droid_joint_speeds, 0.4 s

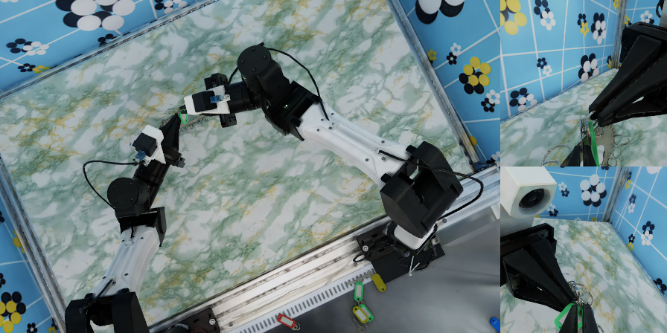R joints 23 120 86 13 -49 -29, 466 31 185, 26 93 -25, 96 -22 20, 3. L joints -17 116 52 63 32 0, 463 65 156, 65 -76 -2, -76 -65 1, 2. Camera 281 -23 815, 4 -2 -100, -42 -91 0

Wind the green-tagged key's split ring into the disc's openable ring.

[-0.01, 0.02, -0.18, 0.44, 0.00, 0.39, 1.00, 0.00, 0.00, 0.00, 0.00, 0.00, 0.00, 1.00]
